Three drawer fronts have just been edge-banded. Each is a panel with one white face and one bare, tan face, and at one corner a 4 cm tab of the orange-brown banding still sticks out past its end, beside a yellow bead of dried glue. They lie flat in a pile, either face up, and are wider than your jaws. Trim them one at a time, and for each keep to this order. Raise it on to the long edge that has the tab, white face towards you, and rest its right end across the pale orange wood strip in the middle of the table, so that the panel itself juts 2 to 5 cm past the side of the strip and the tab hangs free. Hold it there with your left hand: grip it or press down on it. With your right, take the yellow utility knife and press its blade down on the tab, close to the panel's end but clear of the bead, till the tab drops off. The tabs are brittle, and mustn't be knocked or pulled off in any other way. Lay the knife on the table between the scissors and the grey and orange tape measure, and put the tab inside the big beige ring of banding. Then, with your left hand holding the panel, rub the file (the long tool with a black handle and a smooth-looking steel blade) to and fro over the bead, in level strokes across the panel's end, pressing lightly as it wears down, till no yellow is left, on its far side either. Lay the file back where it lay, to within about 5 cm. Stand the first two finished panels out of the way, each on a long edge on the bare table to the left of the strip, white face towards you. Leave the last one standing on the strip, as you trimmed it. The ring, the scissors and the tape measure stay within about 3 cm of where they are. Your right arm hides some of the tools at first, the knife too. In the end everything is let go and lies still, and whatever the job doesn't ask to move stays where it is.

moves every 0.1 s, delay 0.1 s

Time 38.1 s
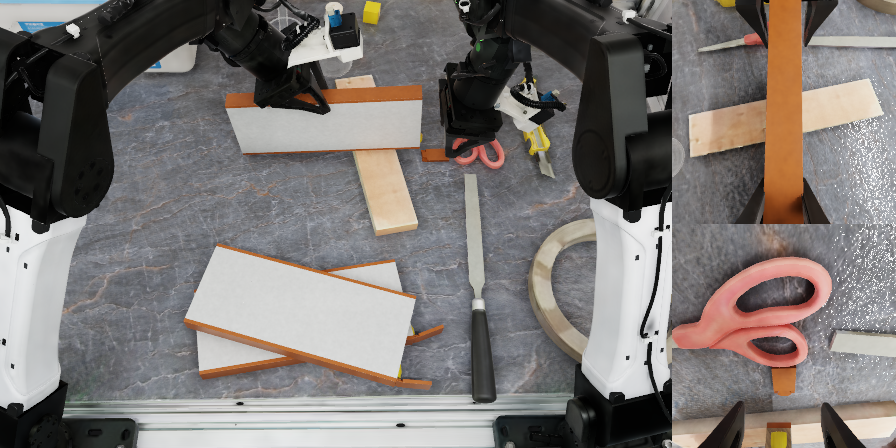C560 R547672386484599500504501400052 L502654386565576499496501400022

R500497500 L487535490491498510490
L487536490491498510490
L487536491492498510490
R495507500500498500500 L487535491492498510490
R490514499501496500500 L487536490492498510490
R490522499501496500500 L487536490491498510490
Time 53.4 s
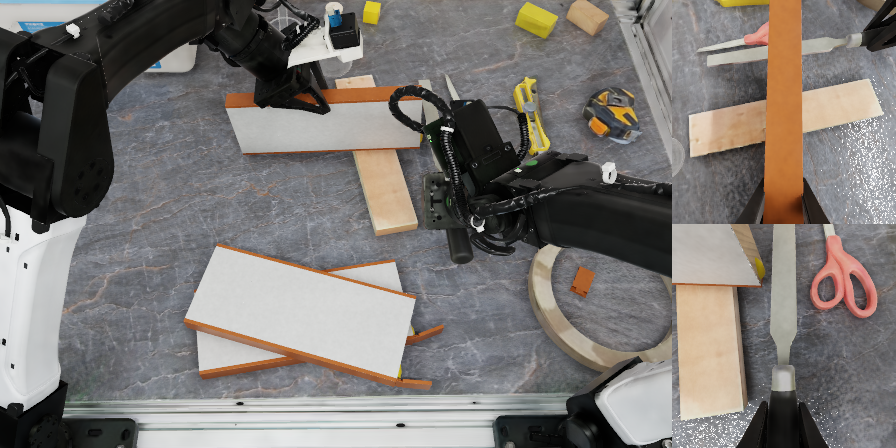C560 R540666357496582557600499508020 L502654386565576499497501400022

R479499499502498505490 L487536490492498510490
R483499502502498505490 L487536490492498510490
R484500508502496506490 L487536490491498510490
R484500513503496506490 L487536490491498510490
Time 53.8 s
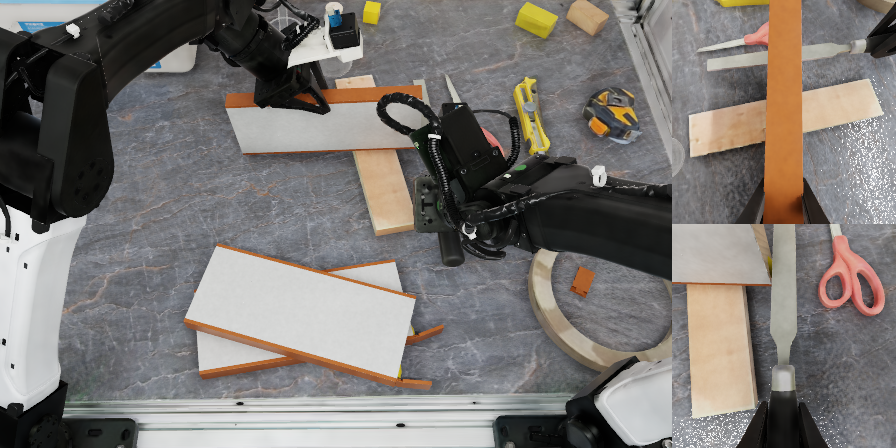C560 R538666356496581558600499507020 L502654386565576499496501400022

R484501516504496506490 L487536490491498510490
R485501518505496506490 L487536490491498510490
R486501519505495506490 L487536490491498510490
R487501520505495505490 L487536490491498510490
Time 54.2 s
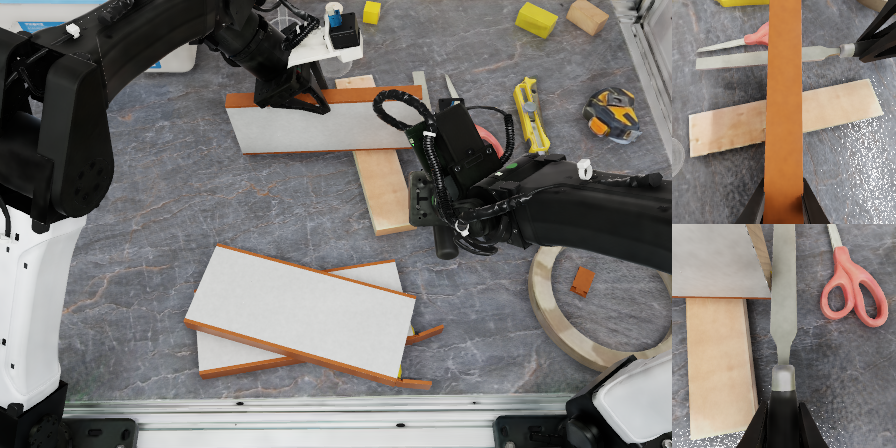C560 R537667360497579561600499506020 L502654386565576499497501400022

R488501520506495505490 L487536490491498510490
R488500520506495505490 L487536490492498510490
R499501507501497502490 L487536490492498510490
R509502494496499500490 L487536490491498510490
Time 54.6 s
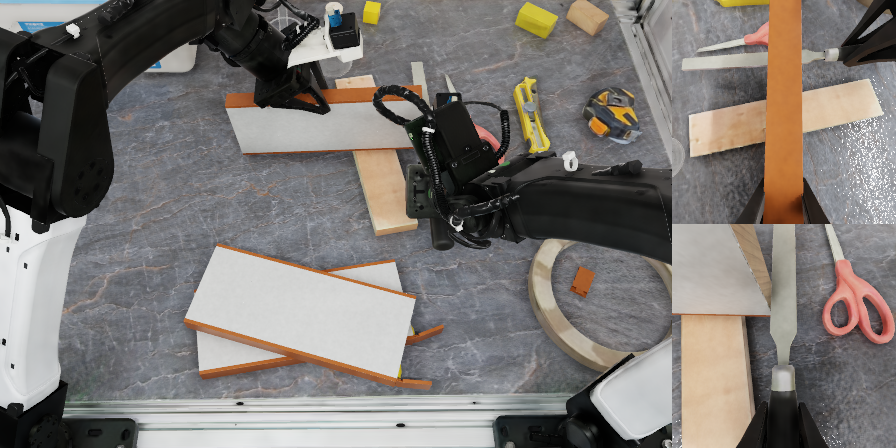C560 R536669364497577563600500506020 L502654386565576499497501400022

R508499482493498500490 L487536490491498510490
R505496471491498500490 L487536490491498510490
R497492474494497502490 L487536490491498510490
R491492478496497504490 L487536490491498510490
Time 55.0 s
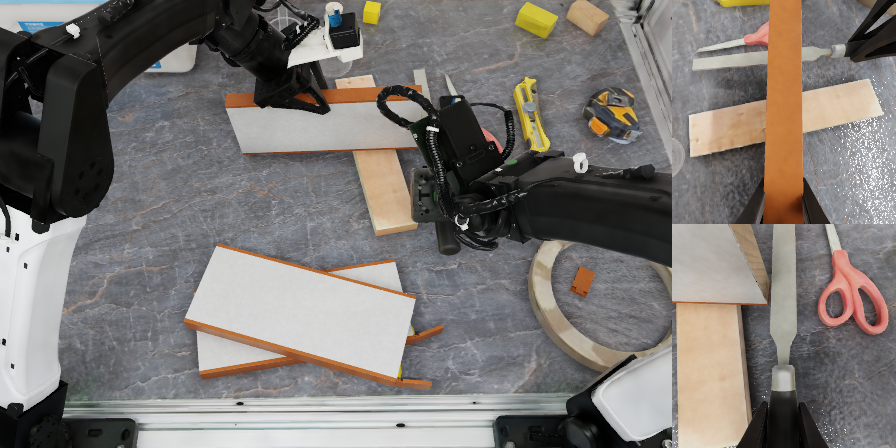C560 R538668361497580560600499507020 L502654386565576499497501400022

R487497485497496505490 L487536490491498510490
R487500491497496505490 L487536490491498510490
R487501499499496505490 L487536490492498510490
R487501505501495505490 L487536490492498510490
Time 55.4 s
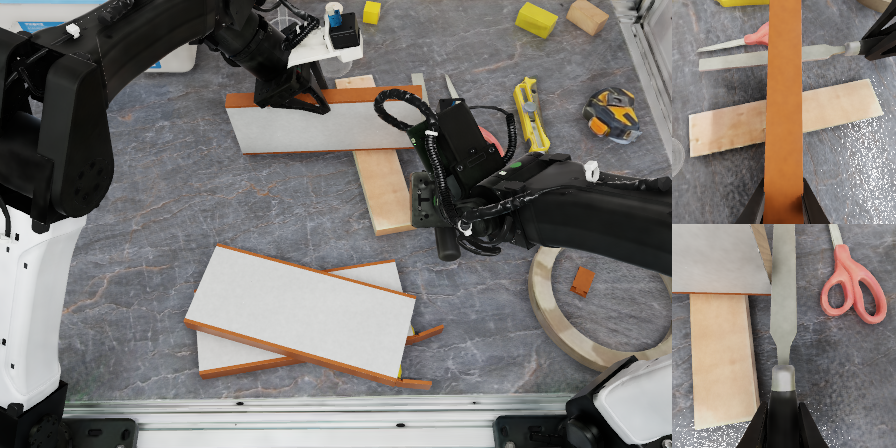C560 R537666358496580559600500507020 L502654386565576499497501400022

R487503510502495505490 L487536490491498510490
R487504514503496505490 L487536490491498510490
R487503517505496505490 L487536490491498510490
R488501519506495506490 L487536490491498510490
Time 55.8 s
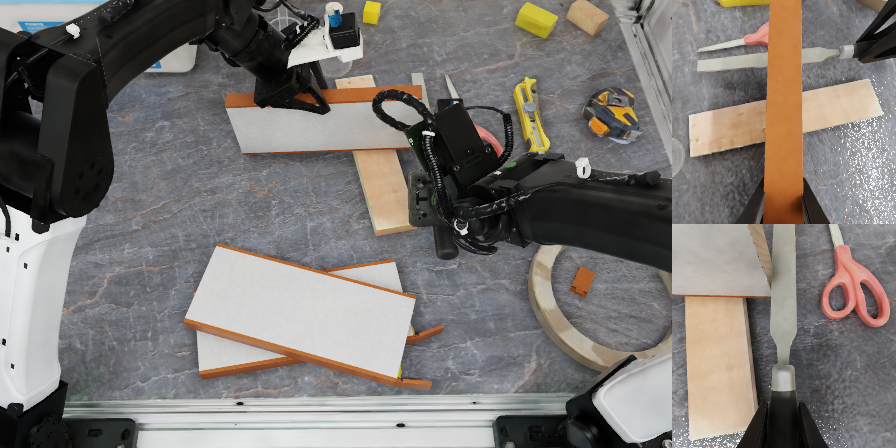C560 R537668360497580560600499506020 L502654386565576499497501400022

R488499521507495506490 L487536490491498510490
R488499522507495506490 L487536490492498510490
R498500508502497503490 L487536490492498510490
R508501495497499500490 L487536490491498510490
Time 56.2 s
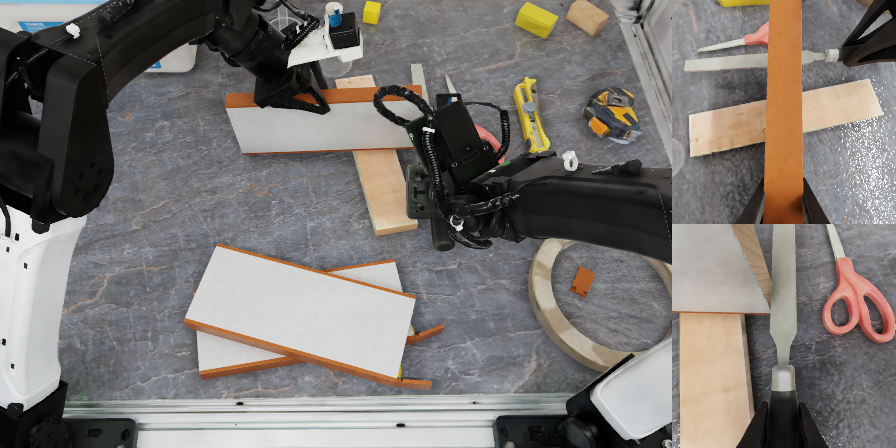C560 R537669364497578563600499506020 L502654387565576499497501400022

R507498482493499500490 L487536490491498510490
R504495472491498500490 L487536490491498510490
R497491474494498502490 L487536490491498510490
R490490479497498504490 L487536490491498510490
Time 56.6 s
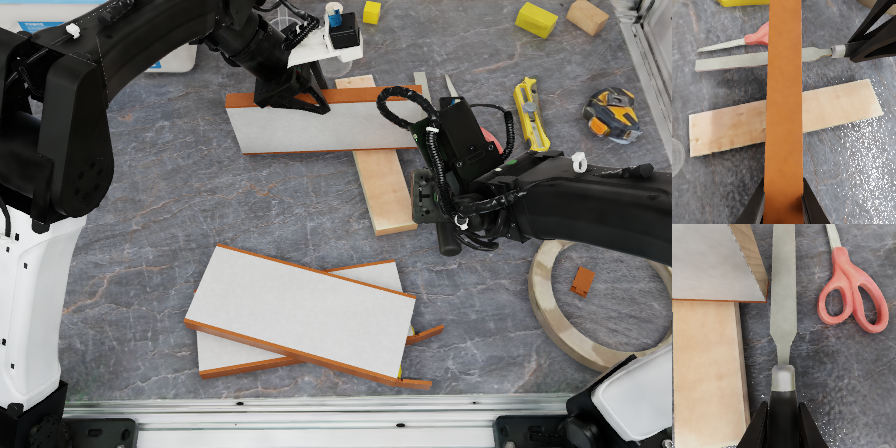C560 R538668361498580559600498507020 L502654387565576499497501400022

R486495486498496506490 L487536490491498510490
R487498493498496506490 L487536490492498510490
R487500501500495506490 L487536490492498510490
R487500506501496506490 L487536490491498510490
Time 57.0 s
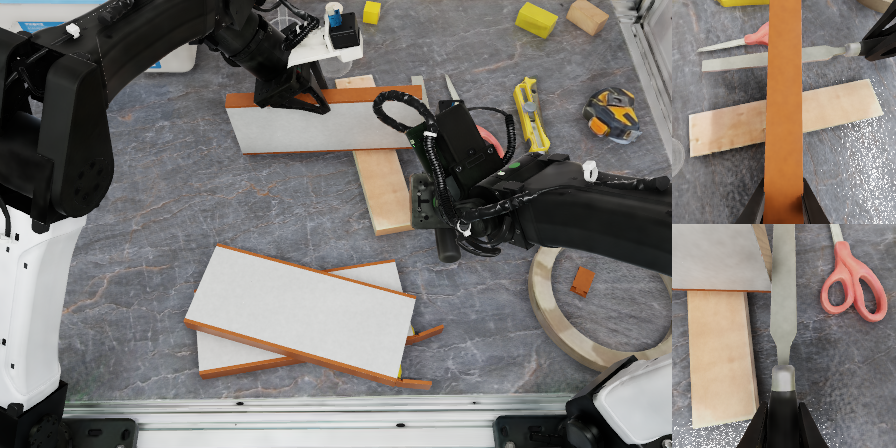C560 R537667358497581559600499507020 L502654387565576499497501400022

R487501511503496506490 L487536490491498510490
R487502516504496506490 L487536490491498510490
R487502519505495506490 L487536490491498510490
R487501520506495506490 L487536490491498510490
R487500521507495506490 L487536490492498510490
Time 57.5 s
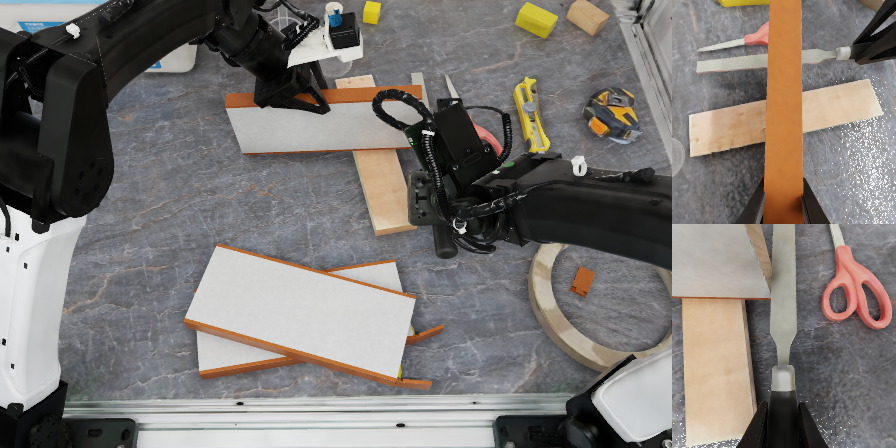C560 R537668360497580560600499506020 L502654387565576499497501400022

R487499521507495505490 L487535490492498510490
R501500514503497503490 L487536490491498510490
R515500507499499500490 L487536490491498510490
R521495503 L487536490491498510490
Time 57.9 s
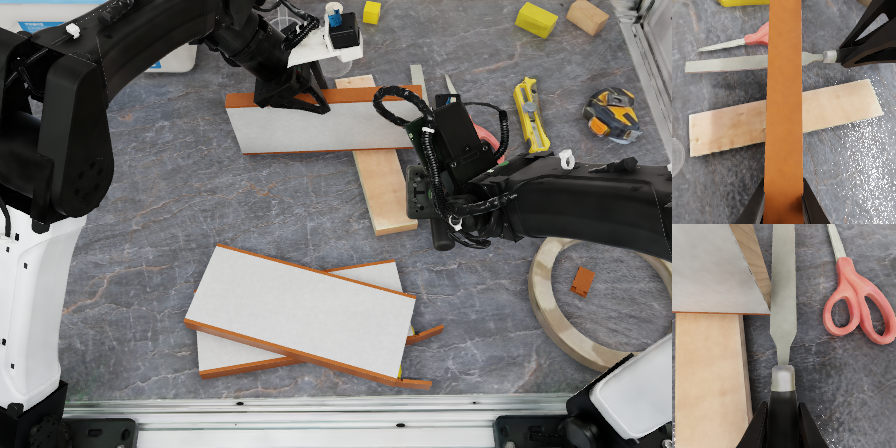C560 R537670364497578562600499507020 L502654387565576499497501400022

R526490501498498501490 L487536490491499510490
R517489498498497501490 L487536490491498510490
R508493497499496502490 L487535490492499510490
R500499495498496501490 L487535490492499510490
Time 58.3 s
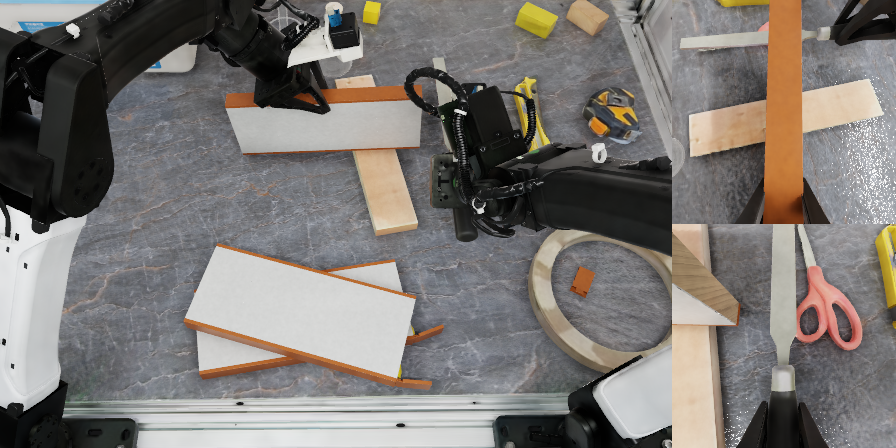C560 R545667366499579562600498504020 L502654387565576499497501400022

R498501496498497502490 L487535490492499510490
R498501496499497502490 L487536490492498510490
R498500498499498502490 L487535490492498510490
R498499498 L487536490492498510490
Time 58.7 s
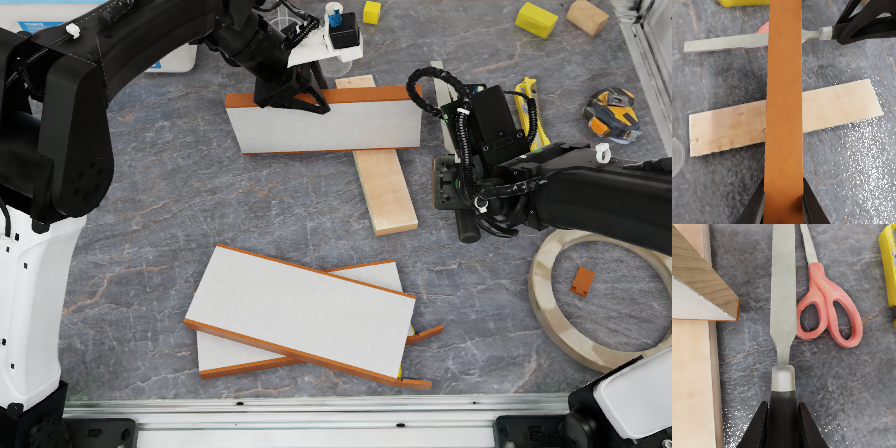C560 R544668366497580560600499506020 L502654387565576499497501400022

R499499498 L487536490491498510490
L487536490491498510490
L487536490491498510490
R502502499 L487536490491499510490
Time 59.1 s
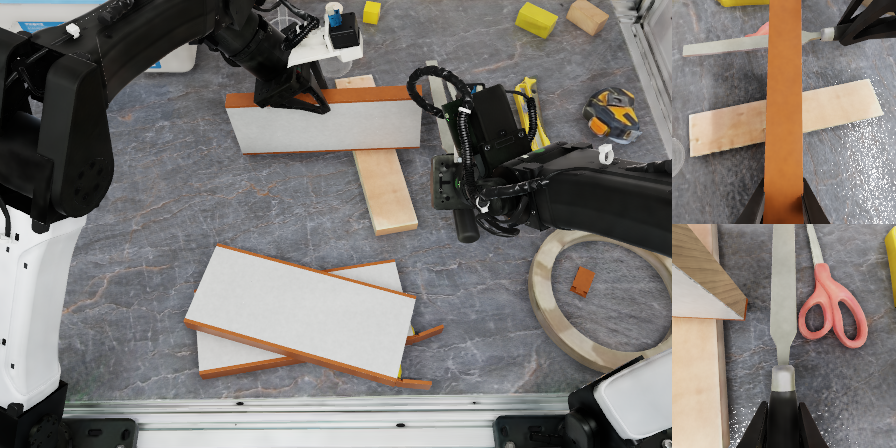C560 R544667365495580560600500508020 L502654387565576499497501400022

R502503499 L487536490491498510490
R502502499 L487536490492499510490
R502502499 L487535490492499510490
R501502499 L487536490492498510490
R501502499 L487535490492499510490
R501502499 L487536490492499510490
R501502499 L487536490491499510490
L487536490492499510490
L487535490492498510490
L487535490492498510490
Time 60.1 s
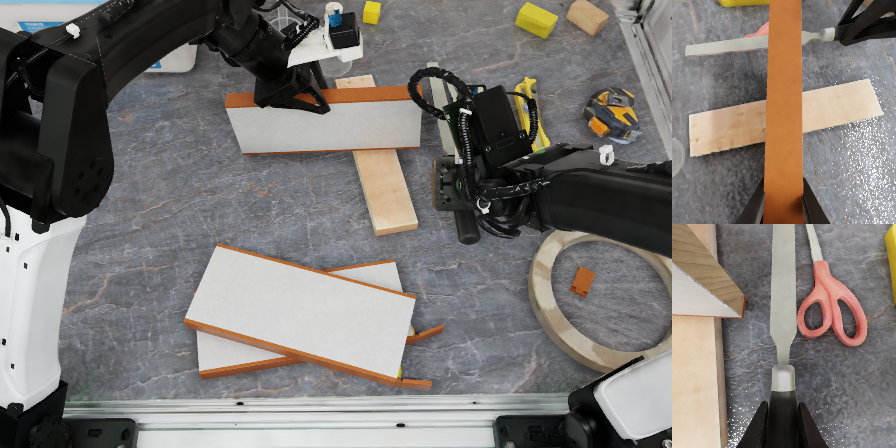C560 R544668365495580560600500508020 L502654387565576499497501400022

R505489501504500500490 L487536490492499510490
R510478501507500500490 L487536490491498510490
R514469495510500500490 L487536490491498510490
R513465490512500500490 L487536490491499510490
R509478472508502499490 L487536490491499510490
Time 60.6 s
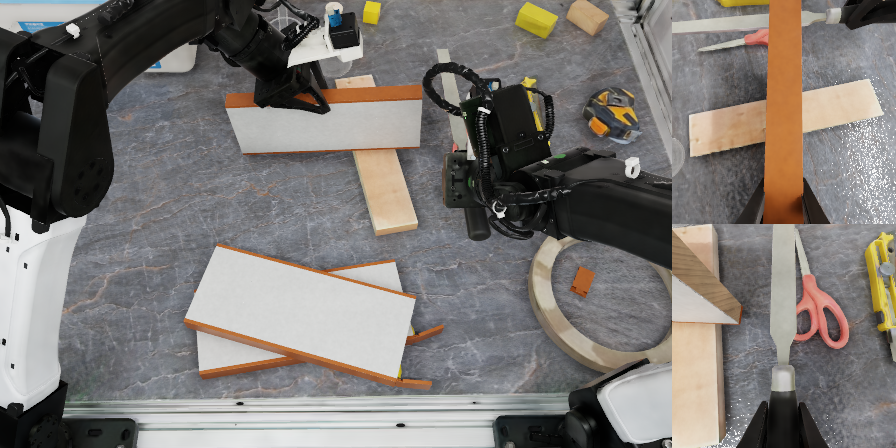C560 R547661364494575565600501508020 L502654387565576499497501400022

R507491457504503498490 L487536490492498510490
R504501445500505498490 L487535490492499510490
R502505440498507499490 L487535490492499510490
R505505439498509499490 L487536490491499510490
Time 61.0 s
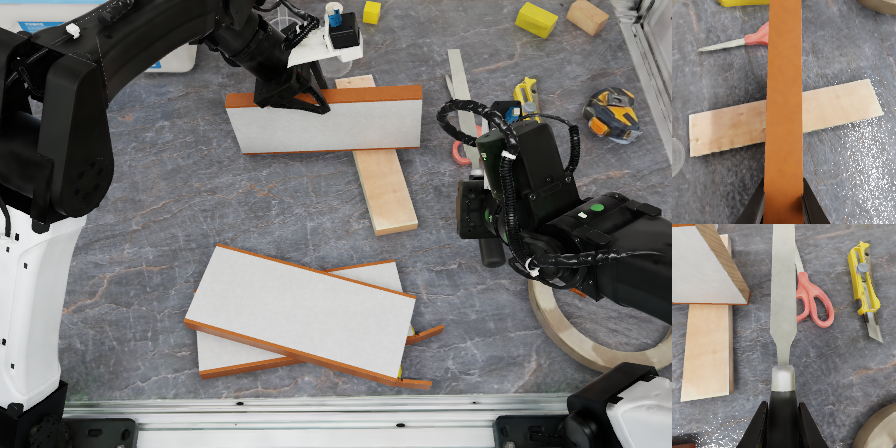C560 R548657350493571570600501509020 L502654387565576499497501400022

R508507438498511498490 L487536490492499510490
R513510438498513497490 L487535490492499510490
R516512439498515496490 L487535490492499510490
R521522451497516496490 L487535490492498510490
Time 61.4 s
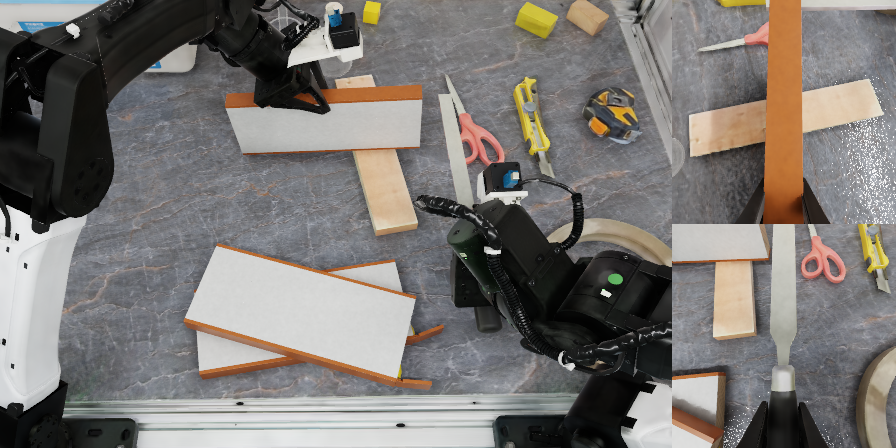C560 R544657330491572569599503510020 L502654387565576499497501400022

R525528464498516495490 L487535490492498510490
R526536482498516495490 L487536490492499510490
R521539493498513496490 L487536490491499510490
R513534500499509498490 L487536490491498510490
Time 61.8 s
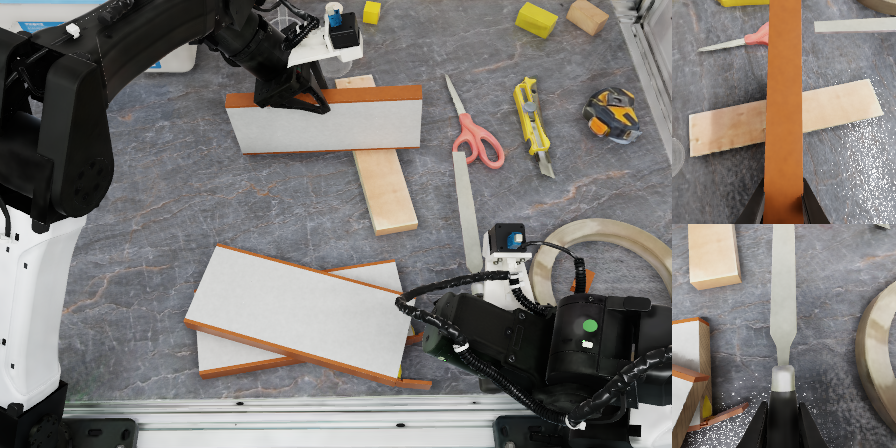C560 R547668318498577564600500502020 L502654387565576499497501400022

R504526503500505501490 L487535490492498510490
R498516504501503502490 L487535490492499510490
R497511503 L487536490492498510490
R498507502 L487536490491498510490
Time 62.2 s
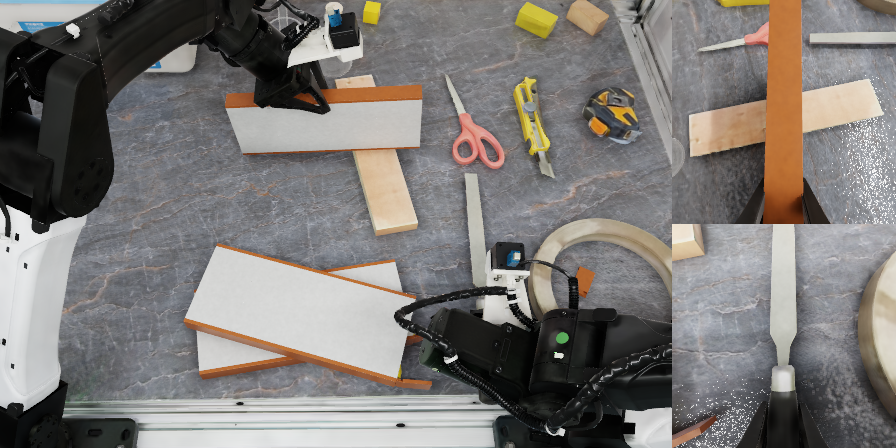C560 R549676317502578562600499497020 L502654387565576499497501400022

R501507502 L487536490491498510490
R503505501501501499517 L487536490491499510490
R504503500501501498517 L487536490491498510490
R505502500500501497515 L487536490492499510490
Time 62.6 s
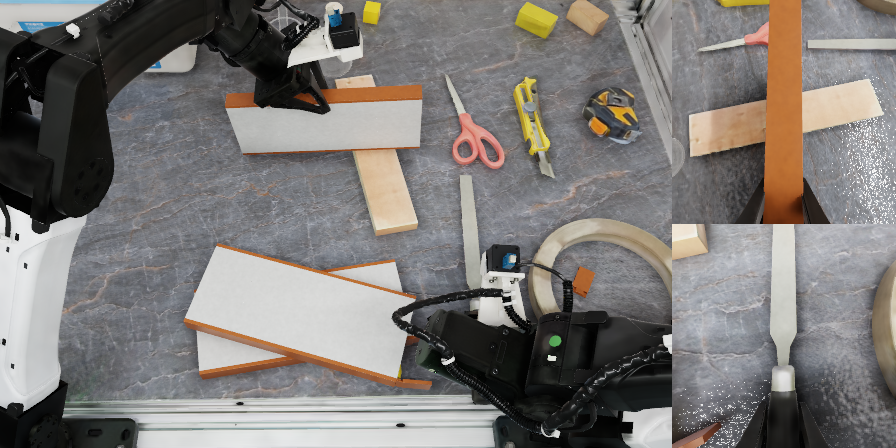C560 R548678318500578563600502497021 L502654387565576499497501400022

R507503499500501496500 L487535490492499510490
R507503499500501496500 L487536490492499510490
R508503499500501496500 L487536490492498510490
R508502499500501496500 L487535490492498510490
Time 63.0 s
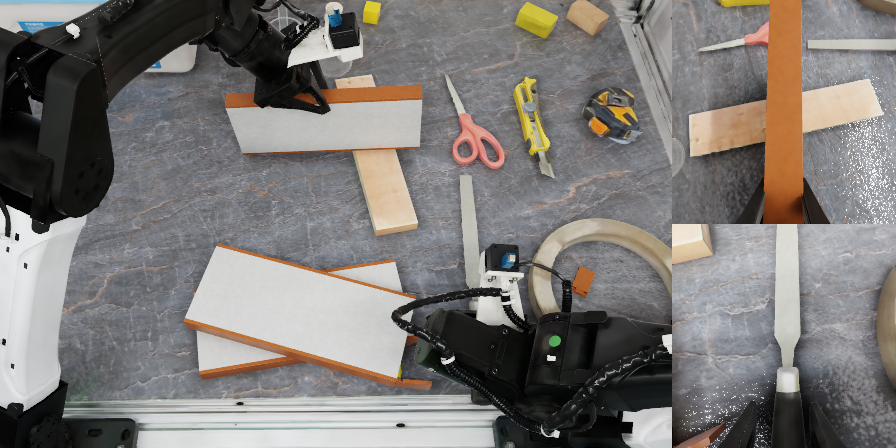C560 R547678318499577563600503497036 L502654387565576499497501400022

R507502499500501496500 L487536490491498510490
R506501499500501497500 L487536490491499510490
R505501500 L487536490491498510490
R503500500 L487536490492498510490
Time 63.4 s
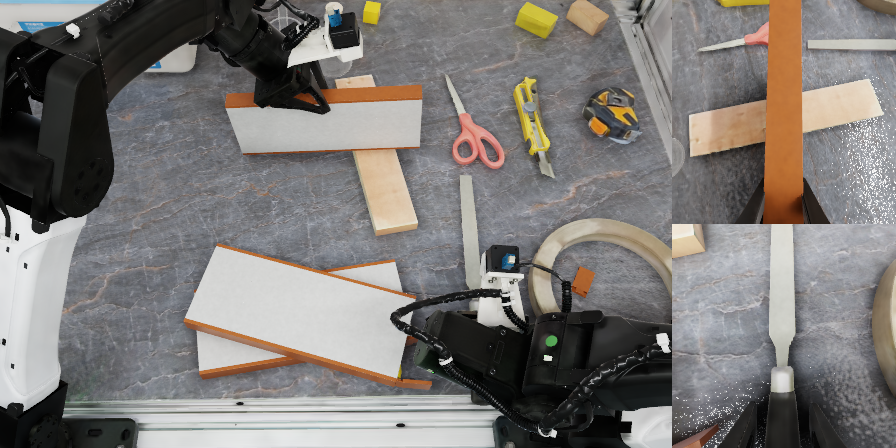C560 R548679318501578563600501497036 L502654387565576499497501400022

L487535490492499510490
L487536490491499510490
L487536490491498510490
L487535490492499510490
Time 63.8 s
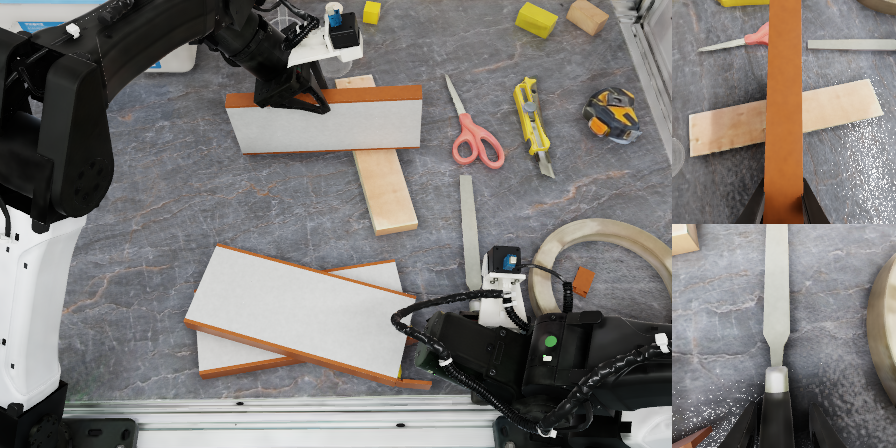C560 R549679318503578563600500496036 L502654387565576499497501400022

L487535490492499510490
R500486501 L496493499499500501490
R500473502 L505451507507502492490
R498455503 L497445507507502493490
R497444504499499500500 L489439506507501492490
R500453498492492496500 L470447505507500493490
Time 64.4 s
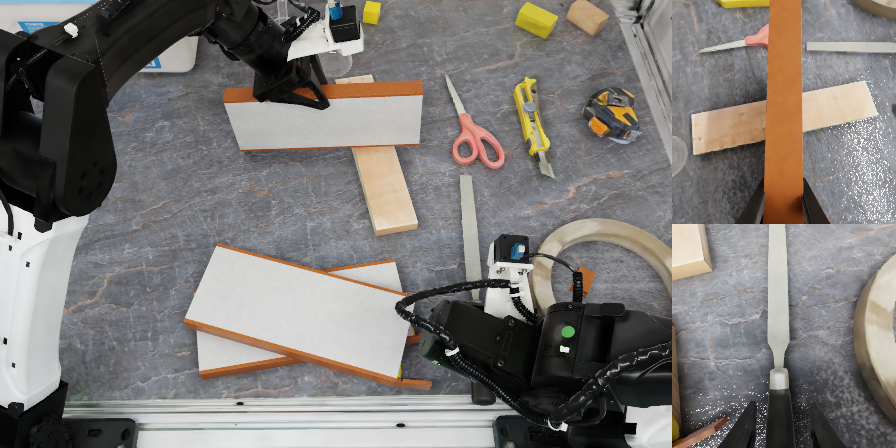C560 R549673318502577563600501495036 L501652387564577498497500400022

R504466491484486492500 L452457503506498493490
R503484481474476489500 L440459501506497493490
R497494473466467489500 L437456499507497492490
R489500469464459494500 L442451500510498492490
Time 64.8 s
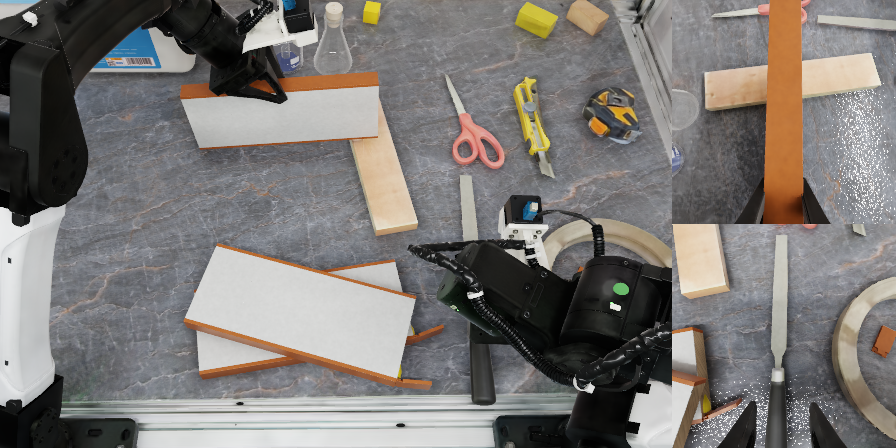C560 R550658319501584555600497502036 L484652389562579500504497400022

R482501467463454501500 L446452499511499492490
R474500468467451511464 L448456498510498494490
R468496470470450519464 L448460497509498495490
R462493475477450528485 L447463497508497496490
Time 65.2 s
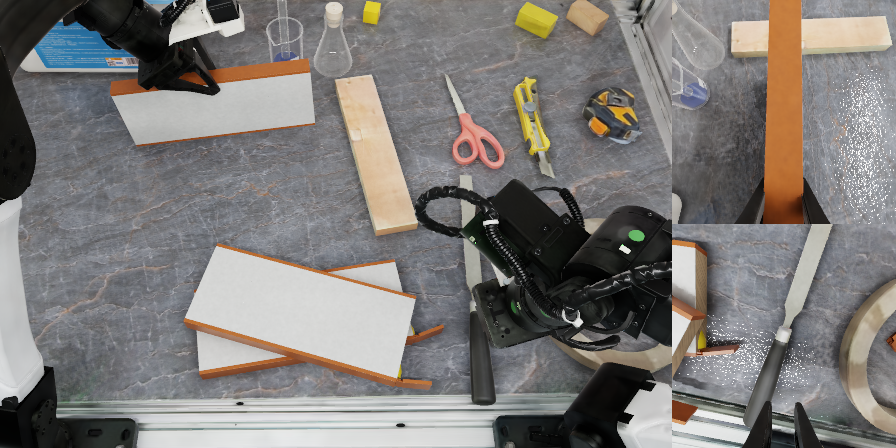C560 R550660312493597522594499535008 L462651391560580506512498401022

R458489480483450535500 L445464498508496497490
R456486489492453543500 L445465497508496499490
R455484496500456548500 L445466498508495500490
R456485500506461549500 L454467498508497501490
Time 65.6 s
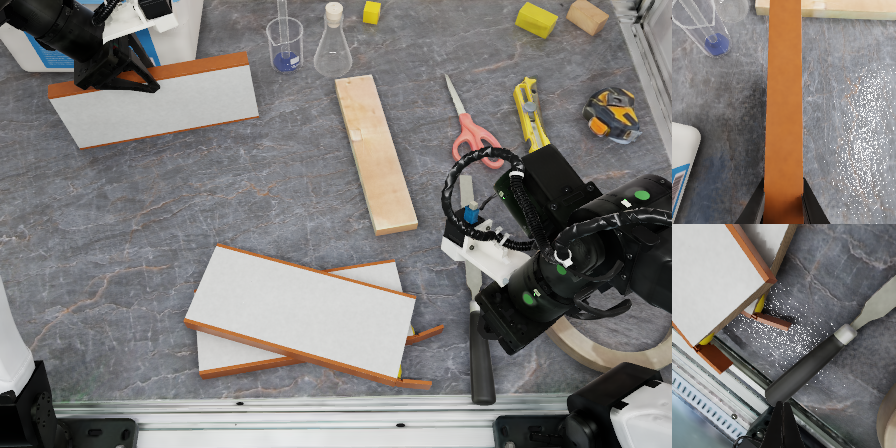C560 R545661308471596497576525560000 L444651392558581510520497402022

R457488500509466548500 L462469500509498501490
R458494498510473542500 L477474502509500500490
R460500498510479536500 L487481502508501499490
R466502497509486527500 L497486501507502498490
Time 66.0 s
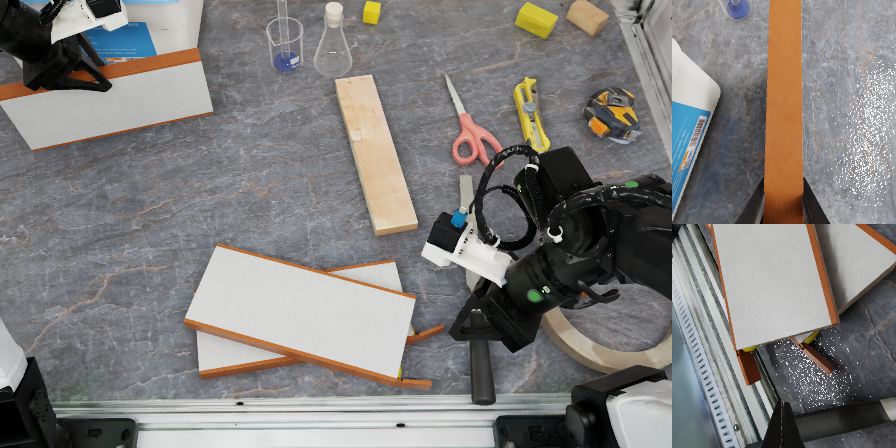C560 R537663307440578482540548578000 L428651392555582515527500404022

R470502499508491521500 L500491502507502498490
R476495501506494516500 L502497501506502498490
R481491503504496513500 L502498502506501498490
R485487504502498512500 L499506501504501499490
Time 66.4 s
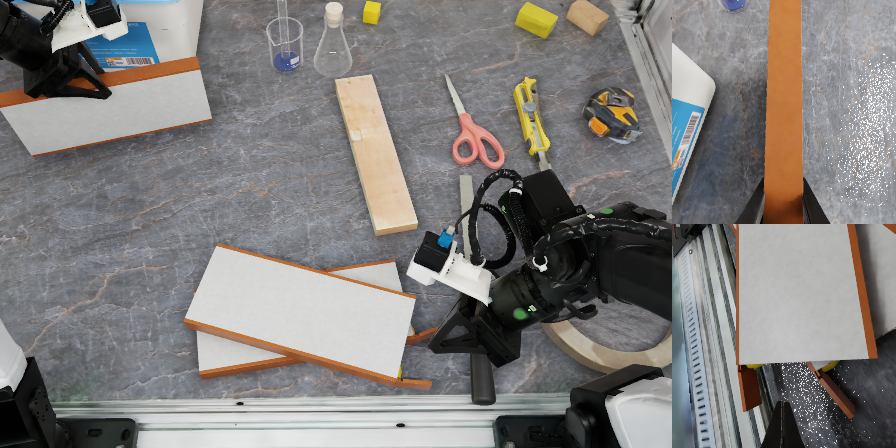C560 R533667306433572481527548584000 L427654391554583514526499403022

R487488501501498511500 L497514499501501501490
R488488499500498510500 L497508500
R489489498499498509500 L498503500
R491490497499498508500 L497503500
